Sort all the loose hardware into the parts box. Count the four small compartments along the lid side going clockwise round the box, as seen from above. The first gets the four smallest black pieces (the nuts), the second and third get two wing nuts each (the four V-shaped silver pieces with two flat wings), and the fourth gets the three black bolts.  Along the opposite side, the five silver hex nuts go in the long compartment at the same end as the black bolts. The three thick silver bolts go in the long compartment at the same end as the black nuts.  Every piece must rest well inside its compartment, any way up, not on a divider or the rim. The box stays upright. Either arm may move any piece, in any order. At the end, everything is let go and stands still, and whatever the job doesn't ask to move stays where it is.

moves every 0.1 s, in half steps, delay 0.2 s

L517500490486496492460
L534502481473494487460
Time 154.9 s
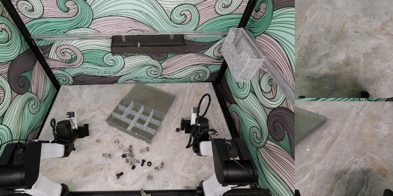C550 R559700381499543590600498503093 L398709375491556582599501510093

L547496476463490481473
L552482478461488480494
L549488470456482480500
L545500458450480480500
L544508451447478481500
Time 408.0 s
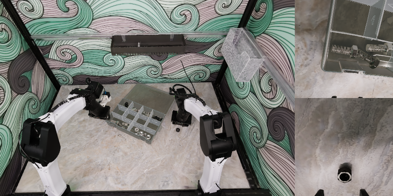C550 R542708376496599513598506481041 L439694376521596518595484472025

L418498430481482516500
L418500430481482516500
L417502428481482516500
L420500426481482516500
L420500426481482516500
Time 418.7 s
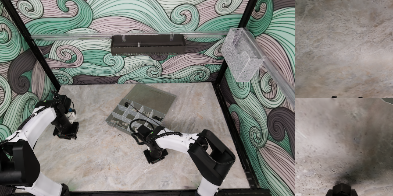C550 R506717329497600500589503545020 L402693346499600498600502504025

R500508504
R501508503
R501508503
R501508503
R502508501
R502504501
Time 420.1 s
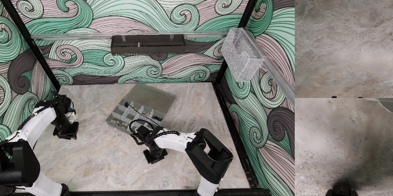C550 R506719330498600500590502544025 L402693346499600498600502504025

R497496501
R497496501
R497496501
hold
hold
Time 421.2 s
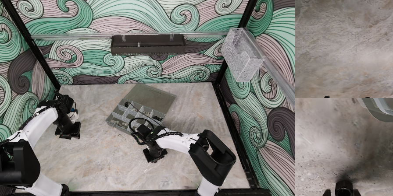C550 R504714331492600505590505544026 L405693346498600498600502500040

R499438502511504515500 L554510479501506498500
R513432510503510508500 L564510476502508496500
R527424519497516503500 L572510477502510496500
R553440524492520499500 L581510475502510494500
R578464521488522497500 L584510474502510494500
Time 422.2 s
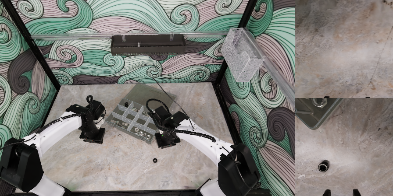C550 R518694340487598512595509529026 L435696342501600501598499480040

R580496511490512498500 L583518482500508496500
R579494513490512498500 L585512487502510494500
R578494516491512496500 L590508491504510495500
R578496516491510496500 L590508491504510495500
R578500516489510495500 L589510488504510495500
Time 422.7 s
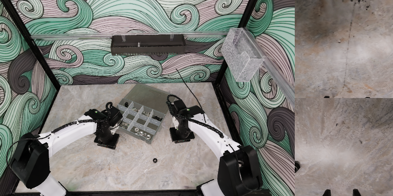C550 R536693345492599508598507516026 L451700338502600500595499470040

R580502515489512495500 L585510487504510495500
R582500516490512494500 L585510487504512495500
R583502514490512494500 L587508488502512494500
R585502515489512491500 L587510488502512494500
R558502506491508494500 L587510488502512494500
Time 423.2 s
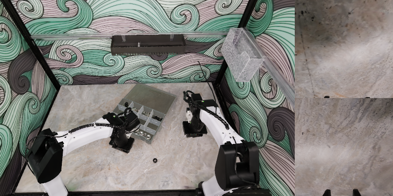C550 R552692350494600505600505505026 L468703335503600502592498460040

R530502499493502495500 L586510485503512497500
R510502491494498498500 L587510483503512497500
R506502491 L587510483503514497500
R505502493 L554508489503508499500
R504502495 L547508491502508501500
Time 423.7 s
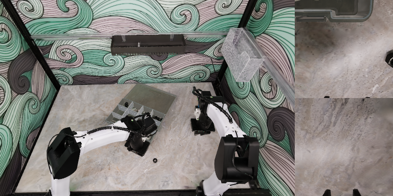C550 R561692352497600503600503500026 L486705333506600503587496451040

R502502494 L542508491502506501500
R502502496 L547506491502508501500
L531508487501506503500
L520506487501504503500
L516506492501504503500
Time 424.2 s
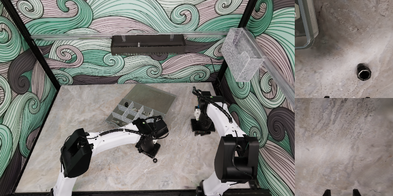C550 R561693352498600501600502500026 L498706332509599504583494445040

L518504492
L518506492
L515506491500504504500
L514506493500504504500
L512506492500504504500
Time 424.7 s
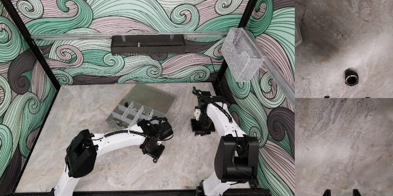C550 R561693352498600501600502500026 L503707331510599504582494443040

L512506492500504504500
L506504491
L501504492
L496504494
L496504494
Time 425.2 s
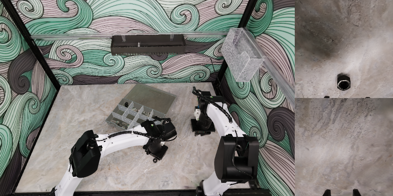C550 R561693352498600501600502500026 L506707331510599504581494442040

L496504494
L496504494
L497504497
L496504498
L498502499
hold
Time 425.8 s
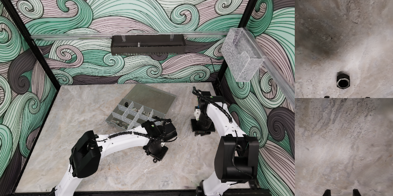C550 R561693352498600501600502500026 L506708330509600504581495441040

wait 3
L500520496498500504500
L497540490496500509500
L494554489495500513500
L491558490492500514500
L491542494494498509500
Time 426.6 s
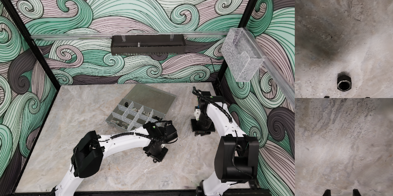C550 R561693352498600501600502500026 L505711329505600503581498441040

L493528497497498507500
L496512500
L497506501
hold
hold
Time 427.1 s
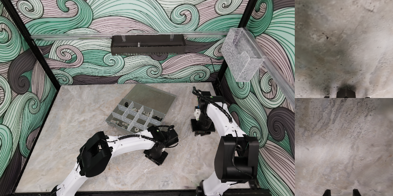C550 R561693352498600501600502500026 L504718328499600500580501441040

hold
L496502498
L496502498500498500460
L496502498500500500460
L496502498498500499481
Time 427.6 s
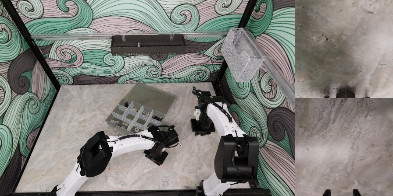C550 R561693352498600501600502500026 L504718328499600501581501441030

L496502498500500500481
L496466498500500500481
L496430498
L496390498
L502358501
L496388498
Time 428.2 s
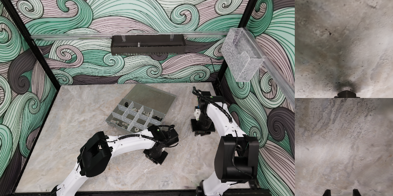C550 R561693352498600501600502500026 L504715328498600500581502441020

L487428495
L479466489
L486472492
L494472498
L498472499
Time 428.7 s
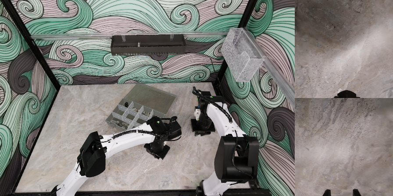C550 R561693352498600501600502500026 L505703329498600500581502441020

L500474500
L504474502502500494490
L504478502502500494490
L504486502
L502496501
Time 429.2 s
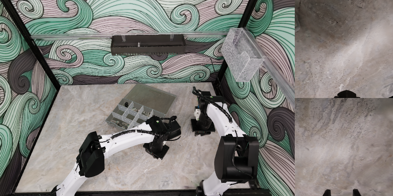C550 R561693352498600501600502500026 L504701328498600500581502441020

hold
L502504501
L502504501
L500506500
L500506500
L500506500
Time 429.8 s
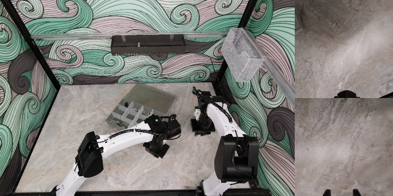C550 R561693352498600501600502500026 L504699328499600501581501441020

L500506500
L500506500
L500506500
L487504527503500497490
L474502554507500494490
L466500575510502491490
L458490593513502488490
L463482597517504485490
L466482594518506483490
L468486590519508486490
L466488590519508486490
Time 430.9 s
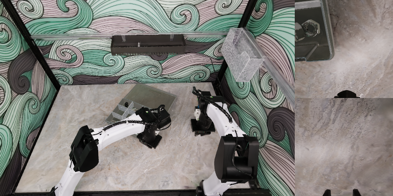C550 R561693352498600501600502500026 L497700342503600504582500443020

L468488590519508486490
L467486592519508486490
L467484592519508484490
L468484590519508484490
L468482589519508484490
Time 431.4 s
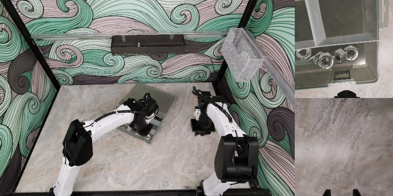C550 R561693352498600501600502500026 L489699358509599511582499443020

L472480590519508484490
L474480591520508482490
L473480593520508482490
L476482596520508482490
L478482597520508482490
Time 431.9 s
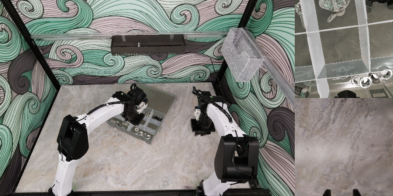C550 R561693352498600501600502500026 L480699374515597519582499443020

L481484600520508482490
L482492603520508482490
L480504602518508483490
L479508599517510485490
L480506602517510485490
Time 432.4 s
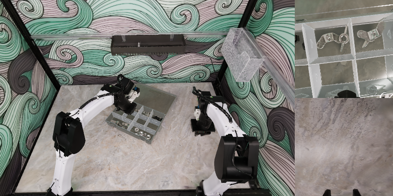C550 R561693352498600501600502500026 L472694391522593528582497443020

L480502602519510484490
L484504593519508484490
L485510585519508486490
L491522570515508489490
L498530564513508488490
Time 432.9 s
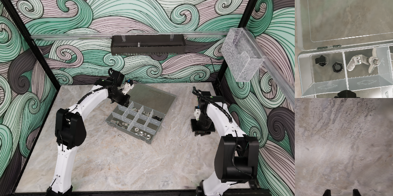C550 R561693352498600501600502500026 L464695407528590534582496442020

L504544545507508492490
L508548533505508493490
L511544526504506495490
L510534523504506495490
L508534523504504495490
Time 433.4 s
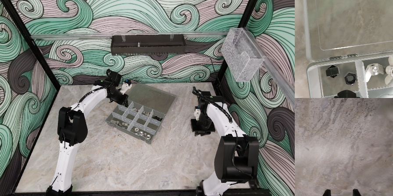C550 R561693352498600501600502500026 L462702412530589534581495441020

L509534521502504494490
L507534520502504496490
L507534520502504496490
L507530520504504495490
L505528519504504495490
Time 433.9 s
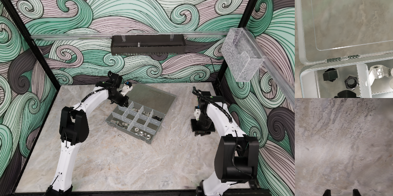C550 R561693352498600501600502500026 L462707413530590531581494441020

L505522519504504495490
L506522517504504495490
L506522517504504495490
L506518517504504495490
L506518517504504495490
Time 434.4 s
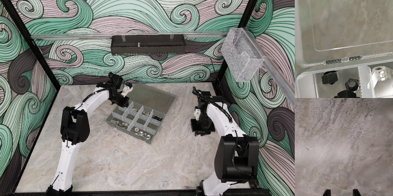C550 R561693352498600501600502500026 L462708413530590531581493441020

L506518517504504495490
L504514517503504497490
L501504513503502497514
L499498508503500499507
L501494503503500499505
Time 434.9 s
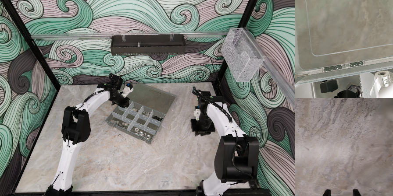C550 R561693352498600501600502500026 L463711414532590531580493440020

L502496501
hold
hold
hold
hold
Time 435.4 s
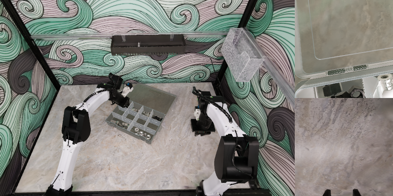C550 R561693352498600501600502500026 L463711415532589532580493440027

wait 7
R500500500500500500540 L500468500503500499500
R500500500500500500540 L499438502508498497500
R500500500500500500540 L501418503510498496500
R500500500500500500528 L487400488503492497540
R500500500500500500518 L472384474498486499540
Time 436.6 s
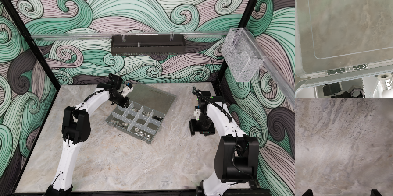C550 R561693352498600501600502500070 L463711415532589532580493440027

R500500500500500500505 L454400453491482501540
L447424433487482501527
L438456423483480504518
L428484421478478506505
L424496426480476507500
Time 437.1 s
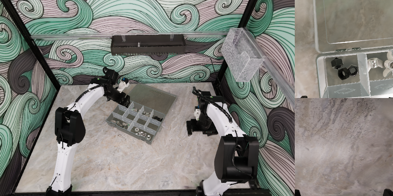C550 R561693352498600501600502500092 L458697409530590532583491445090

L425496429482476508500
L426490427484476508500
L429484430486478507500
L427484429485478509500
L426488427483478510500
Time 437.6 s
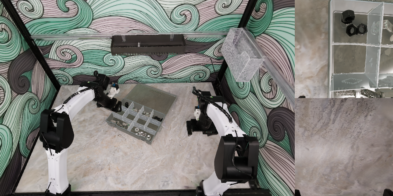C550 R561693352498600501600502500092 L446697395524594523589488457092

L427494425483476510500
L426496421480476511500
L425498418480476511500
L426496421482476512500
L426498416482476512500
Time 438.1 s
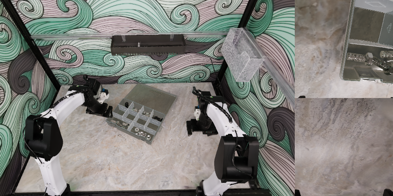C550 R561693352498600501600502500092 L434695382518597518594488469092

L426498416480478513500
L426500416480478513500
L427500414480478513500
L426502410479478515500
L428502411479478515500
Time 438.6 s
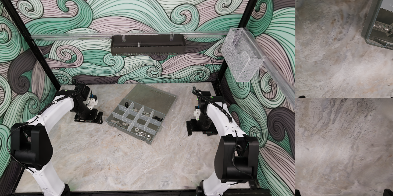C550 R561693352498600501600502500092 L422694369512599512598490482092

L448500431482484512500
L451502435482484512500
L455504436483484510500
L453506434483484510500
L462502446485488509500
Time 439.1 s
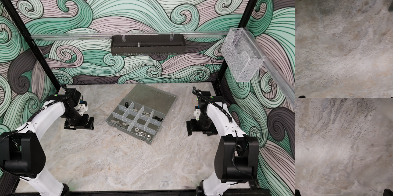C550 R561693352498600501600502500092 L412694359507600507600494492092

L468500450487490510500
L472502452485492509500
L471504449485490509500
L471504454486490507500
L473502455486492507500
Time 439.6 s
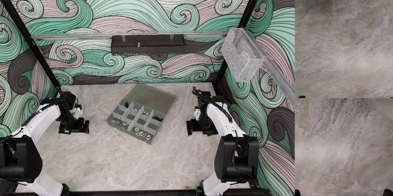C550 R561693352498600501600502500092 L407694354504600505600496498092

L475502455486492507500
L477502456486492507500
L478502454486492507500
L480502459486494507500
L485502464487494506500
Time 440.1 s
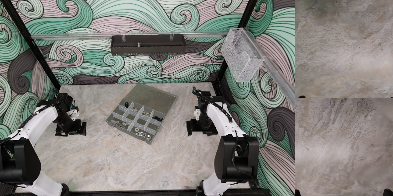C550 R561693352498600501600502500092 L404694351502600503600498501092

L488502467489496506500
L489502469489496506500
L489504469489496506500
L489502469490496504500
L492502473490496504500
L492500482493498501500
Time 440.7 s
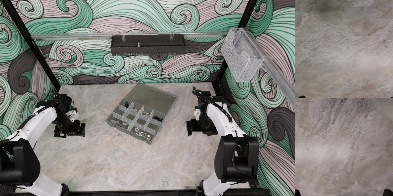C550 R561693352498600501600502500092 L403694349500600501600500502092

L497500490
L500502496
L501502498
hold
hold
